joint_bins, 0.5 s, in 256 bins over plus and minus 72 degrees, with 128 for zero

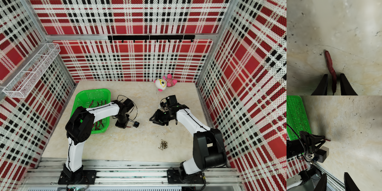R joints 12 86 57 -40 -41 30, 292 -131 129, 14 69 -71, -13 -70 -71, 26. L joints -37 120 85 -54 1 70, 315 68 13, 0 -2 -100, -96 29 0, 19. Camera -127 -70 878, 64 0 -77, 0 -100 0

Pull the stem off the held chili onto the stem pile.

128 128 128 128 128 128 78 128 128 129 127 127 128 9
